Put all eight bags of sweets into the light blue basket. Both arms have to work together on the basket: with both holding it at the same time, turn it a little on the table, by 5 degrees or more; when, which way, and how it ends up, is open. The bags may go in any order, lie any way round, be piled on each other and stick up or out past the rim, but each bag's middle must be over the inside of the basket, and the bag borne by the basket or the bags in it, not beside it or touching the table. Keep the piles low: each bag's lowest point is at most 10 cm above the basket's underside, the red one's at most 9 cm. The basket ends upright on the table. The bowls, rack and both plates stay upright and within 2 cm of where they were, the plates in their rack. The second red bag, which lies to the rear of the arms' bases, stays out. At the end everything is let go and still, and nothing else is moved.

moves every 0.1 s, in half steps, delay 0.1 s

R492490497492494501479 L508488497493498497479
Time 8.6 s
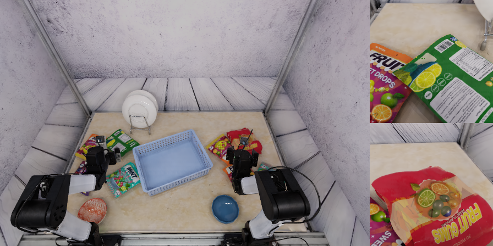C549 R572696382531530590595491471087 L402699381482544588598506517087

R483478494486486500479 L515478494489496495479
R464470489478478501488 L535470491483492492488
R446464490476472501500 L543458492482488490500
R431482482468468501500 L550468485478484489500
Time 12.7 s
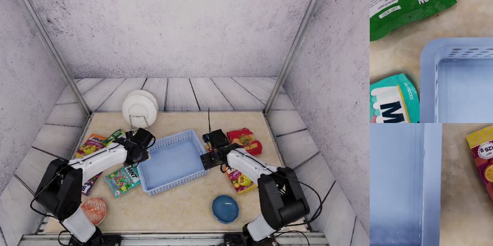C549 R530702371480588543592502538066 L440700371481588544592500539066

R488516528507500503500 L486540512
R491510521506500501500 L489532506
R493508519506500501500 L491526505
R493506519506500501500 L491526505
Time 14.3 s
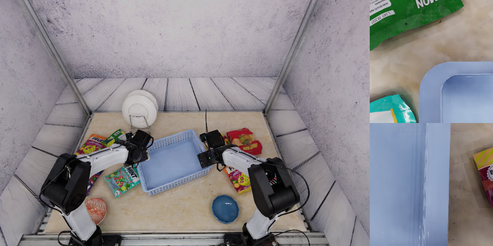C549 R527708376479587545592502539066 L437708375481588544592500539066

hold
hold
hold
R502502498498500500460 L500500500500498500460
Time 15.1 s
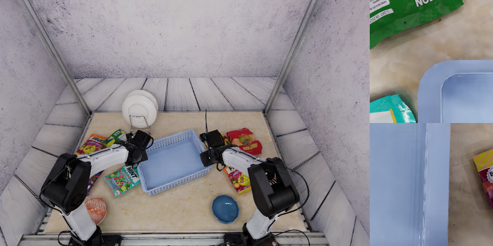C549 R527708377479586545592502539015 L437709375482588544592499539015

R502502498500498498489 L498498498499500504488
R502500498501496496489 L498498498499502504489
R502500498501496496489 L498498498499502504489
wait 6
R503500510501494496490 L499498496499498504490
R505502520501490496490 L503498493499494504490
R508500543501480496490 L507498491499486504490
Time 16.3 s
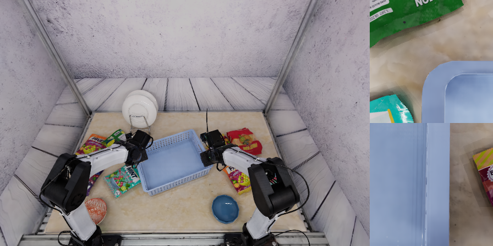C549 R527708377478586545592504538012 L437709375483588544591498540012

R512500559501474496490 L509498491499478506490
R510502553502476498490 L509498491497480508490
R509502545502478498490 L506498487497482508490
R503502538500480498490 L502498486497482508490
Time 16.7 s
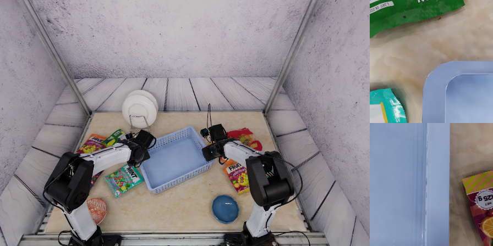C549 R529708385474586543589504546012 L440709375480588543588496548012

R501502536500480498490 L500498486497484508490
R501502532500482498490 L500498488497486508490
R501502524500484498490 L500498488495488509490
R501502518500488498490 L499498490495490509490
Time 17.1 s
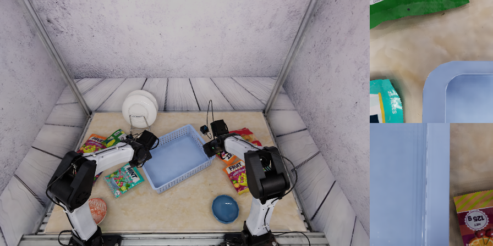C549 R529708390471586541585504552012 L441709374477588542584496554012

R500502516500488498490 L499498492497492508490
R498502516500488498490 L499498490497492510490
R499502520500486498490 L499498490497490510490
R499502518500488498490 L499498492497492510490
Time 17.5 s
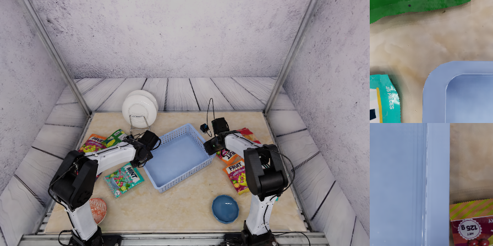C549 R530708392470586540584504555012 L442709374476588541582496557012

R497502510500490498490 L497498492497494510490
R497504505500492498490 L493498493495496511490
R496502503500494498490 L493498493497496510490
R496502503500494498490 L493498493497498510490
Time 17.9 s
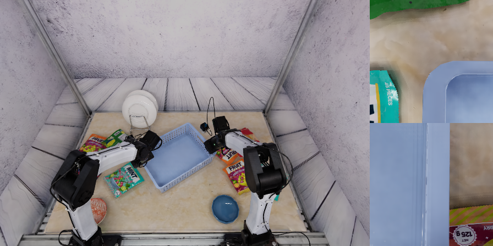C549 R530708394469586540583504556012 L442709374475588541581496558012

R496502503500494498490 L491498493497498510490
R496504501 L491498493495498511490
R496504499 L491498495497498510490
R496502499 L491498495497500508490
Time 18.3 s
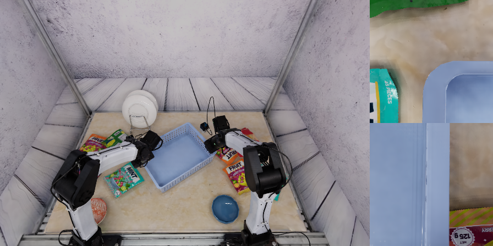C549 R530708395469586540582504557012 L443709374475588540581496559012

R493502497 L489498493497500508490
R493502497 L487498496497500508490
R493502497500496500535 L487498496497500508535
R493504497500496500535 L489498495497500508535
R495502497498502502527 L492498497499500506526
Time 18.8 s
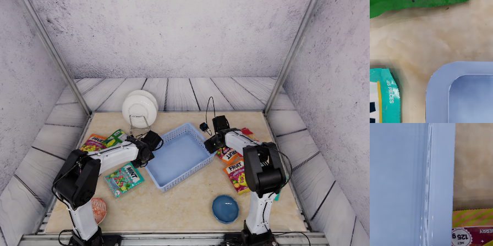C549 R529708394470587539577498564044 L441710372470588537580502560045

R506502501495514509500 L503492504
R510502503493518509500 L509488509505502495500
R508502501493518511500 L511490508505502493500
R506502501493516509500 L511490508505502493500
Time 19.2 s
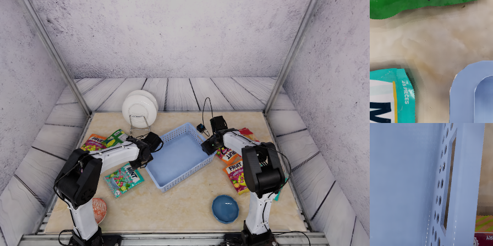C549 R528708394470587539577498564046 L440710371468587536580505559045

R504502499495514509500 L509490509505500493500
R498502498495510507500 L509490507505500493500
R504478487497506507500 L515470494503500495500
R515456478 L520450481
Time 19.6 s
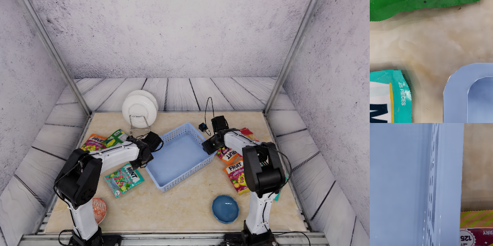C549 R529708394470587539580501560046 L440709372469587538581503559045

R535434463499506506500 L523432460500504500500
R550412454501510510500 L516428441499506506500
R553418450503520520500 L501448435495514521500
R551438448500526528500 L487468439493520533500
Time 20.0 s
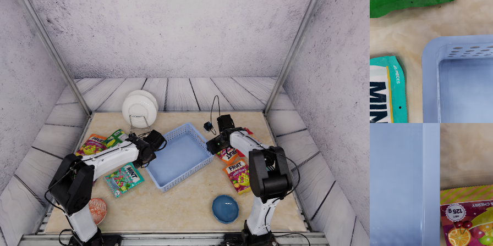C549 R536701390469587539584505555046 L446699368473586542584500554045

R544468443497532533500 L474486447492526542500
R539480446497534535500 L466494448490530546500
R535478450501534536500 L462498447491532548500
R535472461505536538500 L460500447491534550500
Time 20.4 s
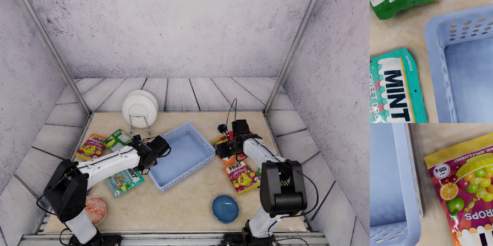C549 R546700379464583542591522535046 L447695360466582546591515540045

R535470465508536539500 L460502449493534550500
R533472465508536539500 L461504451493534550500
R531476461507536537500 L459504453493534550500
R529478460507536537500 L460504457495534549500
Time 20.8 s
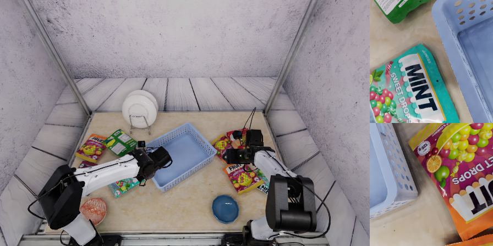C549 R554700372460578548592537516046 L446695354461577551592531524045

R531478459509536535500 L460506457495536549500
R531480461509536535500 L462506459495536549500
R531482461509536535500 L464506461497536549500
R531484459507534535500 L464506463497536547500
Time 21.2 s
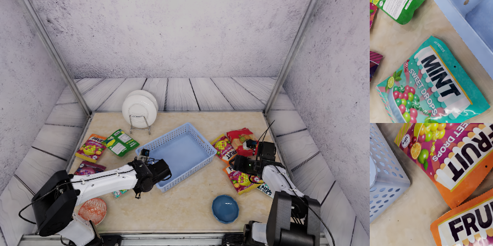C549 R562701361459571558583555492046 L443696347456569558585552503045

R530486457507534535500 L464506463499534547500
R528486456507534535500 L465506465499534547500
R526490454507532535500 L467508466499534547500
R525492452507532533500 L467510466499536547500
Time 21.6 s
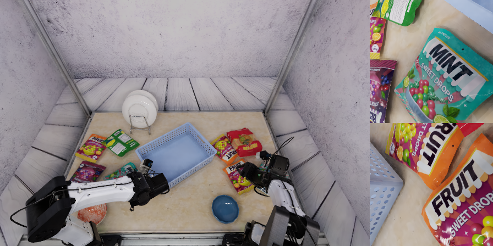C549 R568702353461564566568569474046 L440698340456561565573567486045

R525494452505532534500 L467512466499536547500
R521498449503532534500 L469512468501536546500
R518502445503530536500 L469512470501536546500
R514506445501528534500 L470514472500534544500
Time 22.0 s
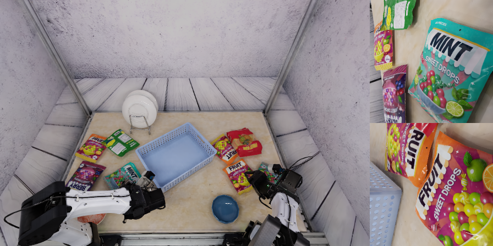C549 R575703344467557575547579460046 L438700334458554573554579472045

R503502461502516526500 L473508482501524534500
R495502466503512522500 L478508485502520530500
R494502471505508518500 L478510487502518528500
R497506468504510516500 L478512485502518528500
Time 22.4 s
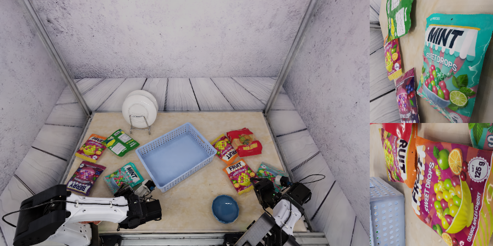C549 R578705338470554578528584453046 L437702331462549578539585466045

R498504472506508511500 L476512487502516526500
R493504479505504509500 L479512491501514524500
R489506481505502507500 L479512493501514524500
R488508486505500505500 L479514495501514524500
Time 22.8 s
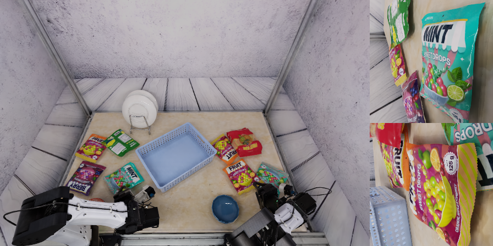C549 R580707334473552581518585451046 L436704329464547581529588462045

R490508485505502505500 L481516495501514524500
R492508487505502505500 L481516495501514524500
R493504491 L481512497501510520500
R491500495 L482508499501506518500
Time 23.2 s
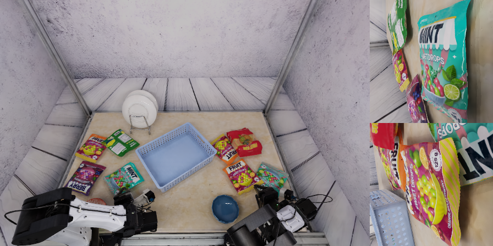C549 R580709332474552582511586449046 L436706329467545583521589460045

R490496497506494497500 L482506499502504514500
R490496499506494497500 L482504499502502514500
R490494499506496497500 L480504499502500514500
R490494499506496497500 L480504499502500514500
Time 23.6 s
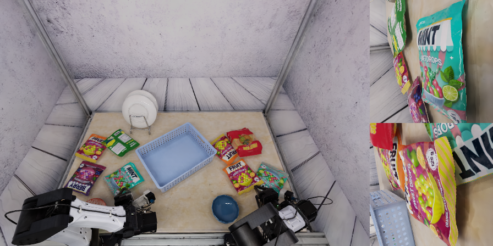C549 R580709331474551582511586450046 L436706329468544584519590460045

R490496499504496497500 L480504499502500512500
R494496499 L486500498501500508500
L492498499
hold
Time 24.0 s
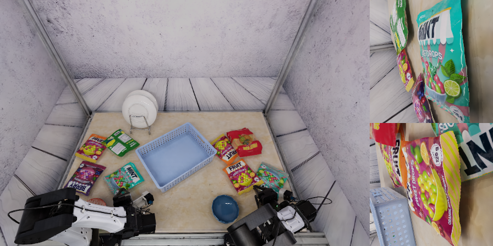C549 R579708331473550582513587452046 L434706329466542584515591460045

hold
hold
hold
hold
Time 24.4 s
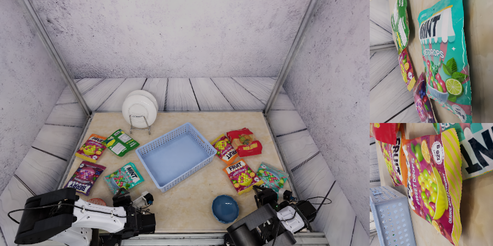C549 R579708331472550582513587452046 L433706328466542584514591460045

hold
L501518504
L501536506
L501546508
L506542511
